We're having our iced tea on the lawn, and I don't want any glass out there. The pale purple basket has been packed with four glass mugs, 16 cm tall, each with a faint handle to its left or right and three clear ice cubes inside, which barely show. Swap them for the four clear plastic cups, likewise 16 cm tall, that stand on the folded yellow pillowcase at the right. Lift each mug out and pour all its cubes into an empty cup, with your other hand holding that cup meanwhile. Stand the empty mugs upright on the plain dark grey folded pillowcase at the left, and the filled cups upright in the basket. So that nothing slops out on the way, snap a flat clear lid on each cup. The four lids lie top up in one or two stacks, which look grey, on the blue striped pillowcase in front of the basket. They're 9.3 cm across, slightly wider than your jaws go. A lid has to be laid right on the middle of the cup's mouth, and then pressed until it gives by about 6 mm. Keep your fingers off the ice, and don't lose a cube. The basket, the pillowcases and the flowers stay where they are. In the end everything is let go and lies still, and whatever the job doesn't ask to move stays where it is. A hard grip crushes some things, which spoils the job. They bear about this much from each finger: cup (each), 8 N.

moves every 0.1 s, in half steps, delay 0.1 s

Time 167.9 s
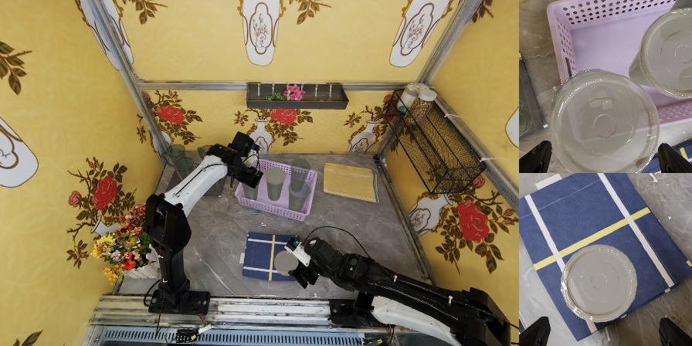C550 R533702317454582534560500580090 L490672390521590538586501449087

L504458522517496490490
L503460519517498490490
L504464512513498492490
L501472508509498494490
L502486504
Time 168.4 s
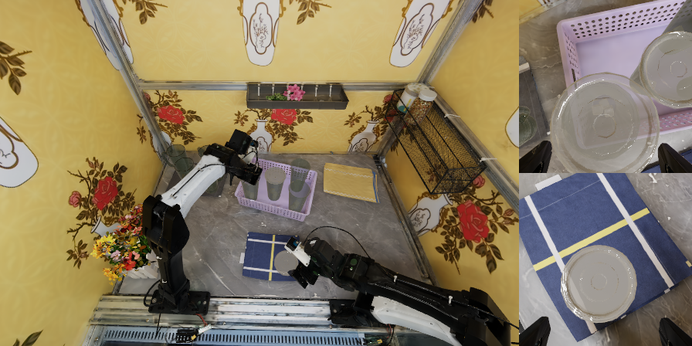C550 R533702317454582534560500580090 L490667392525586544587501450087

hold
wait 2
R500504497 L500508500
R497508498 L497512500
R497520498 L496518499
R497528498 L493526500
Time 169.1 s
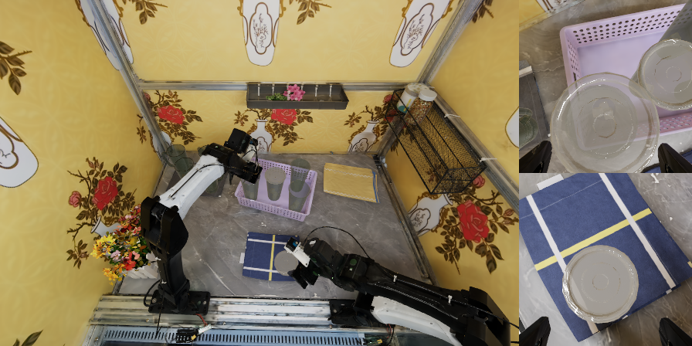C550 R532703316454582534559500581090 L490667393525586545587500451087

R497536498 L492528497
R494534498 L494520498
R493524503 L497510498
R492516504504502505500
R494506505504502505500 L501498496
